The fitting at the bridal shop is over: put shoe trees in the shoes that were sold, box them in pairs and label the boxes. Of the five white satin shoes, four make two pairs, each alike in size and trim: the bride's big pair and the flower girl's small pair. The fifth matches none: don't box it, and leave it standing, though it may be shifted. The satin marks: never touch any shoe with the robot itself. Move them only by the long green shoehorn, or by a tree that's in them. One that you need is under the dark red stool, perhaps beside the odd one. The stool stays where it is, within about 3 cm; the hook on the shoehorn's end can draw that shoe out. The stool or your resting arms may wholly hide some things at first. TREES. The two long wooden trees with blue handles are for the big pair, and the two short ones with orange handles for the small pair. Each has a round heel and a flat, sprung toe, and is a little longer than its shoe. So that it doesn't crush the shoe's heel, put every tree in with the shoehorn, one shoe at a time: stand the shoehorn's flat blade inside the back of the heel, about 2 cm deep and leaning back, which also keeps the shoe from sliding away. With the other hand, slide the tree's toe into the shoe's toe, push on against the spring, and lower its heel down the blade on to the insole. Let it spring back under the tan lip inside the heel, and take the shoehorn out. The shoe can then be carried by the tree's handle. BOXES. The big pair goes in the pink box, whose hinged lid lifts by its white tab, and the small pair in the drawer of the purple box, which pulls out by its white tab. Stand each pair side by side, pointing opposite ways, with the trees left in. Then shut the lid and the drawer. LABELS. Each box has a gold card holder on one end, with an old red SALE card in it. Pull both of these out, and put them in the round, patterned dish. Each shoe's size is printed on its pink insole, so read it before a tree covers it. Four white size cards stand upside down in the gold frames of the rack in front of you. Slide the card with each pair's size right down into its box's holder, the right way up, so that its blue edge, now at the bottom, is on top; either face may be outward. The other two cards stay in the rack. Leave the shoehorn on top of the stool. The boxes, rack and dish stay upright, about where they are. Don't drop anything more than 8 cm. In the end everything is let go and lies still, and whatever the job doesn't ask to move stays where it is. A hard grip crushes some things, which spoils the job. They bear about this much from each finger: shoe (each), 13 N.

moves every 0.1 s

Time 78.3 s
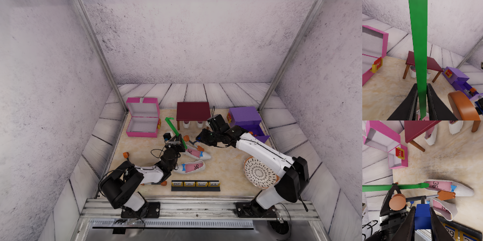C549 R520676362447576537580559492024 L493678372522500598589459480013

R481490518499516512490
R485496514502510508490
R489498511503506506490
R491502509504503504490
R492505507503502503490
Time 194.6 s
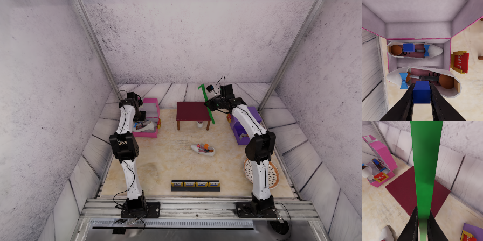C549 R537666426448558563577500564013 L426690410500594535600501497024

R501498499 L502480509509502499490
L501491506505501499490
L500500504
L500506501
L500507499
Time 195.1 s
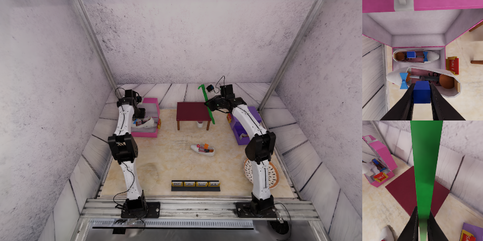C549 R537665426448558563577500564013 L427684412502590544600500495024

L500507499
L500507499
L500506499
L500505500
L500504500
L500504500
L500504500
L500504500
L500504500
L500504500
L500504500
L500504500
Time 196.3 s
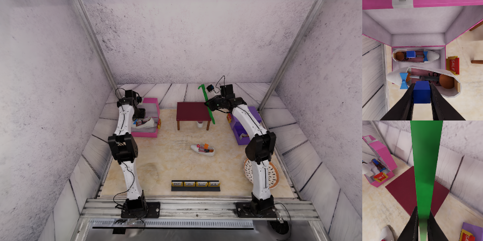C549 R537665426448558563577500564013 L427684412502590543600500495024

L500503500
L500502500
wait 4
L500501500
L500503500499501500490
L500506500
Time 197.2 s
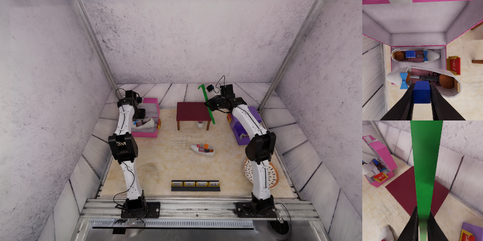C549 R537665426448558563577500564013 L427686412502591542600500495024

L500509500
L499510500
L499511500
L499509502
L499506503
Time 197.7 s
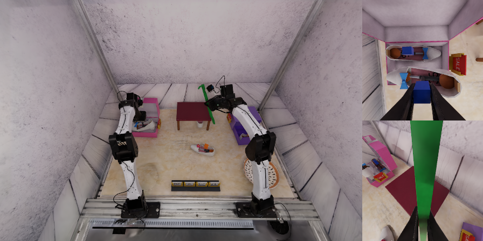C549 R537665426448558563577500564013 L427691411503592539600499495024

L499501504504500500490
L499499504504500500490
L499499503504500500490
L499498502504500500490
L499498502504500500490
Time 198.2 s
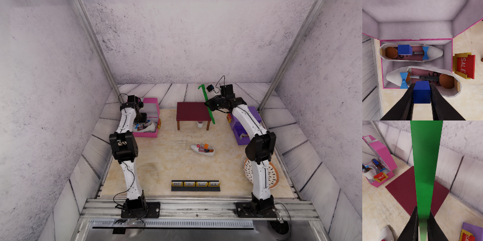C549 R537665426448558563577500564013 L427696411503592538600499495024

L499496503505500500490
L499494503505500500490
L499492502505500500490
L499490503505500500490
L499491502505500500490
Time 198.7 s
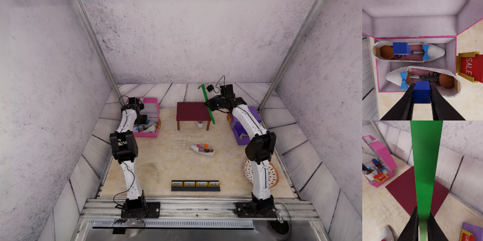C549 R537665426448558563577500564013 L427700411503593537600499495024

L499492502505500500490
L499493502505500500490
L499492502505500500490
L499491502505500500490
L499491502505500500490
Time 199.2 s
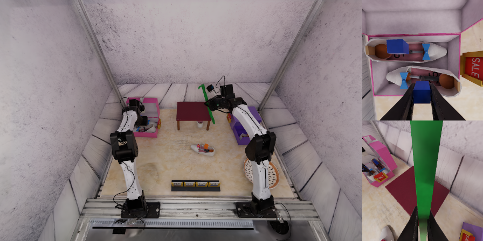C549 R537665426448558563577500564013 L427704411503593537600499495024

L499491502505500500490
L499492503506500500490
L499492503506500500490
L499494503505500500490
L499496503505500500490
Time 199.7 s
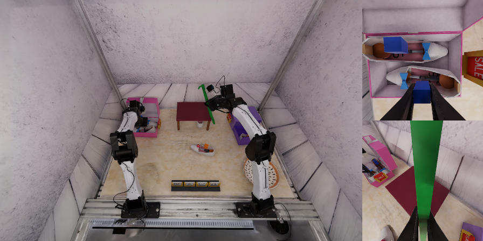C549 R537665426448558563577500564013 L427706411503592538600499495024

L499499504504500500490
L500500500500500500490
hold
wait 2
R500500500500500500509 L500500500500500500533
L500500500500500500533
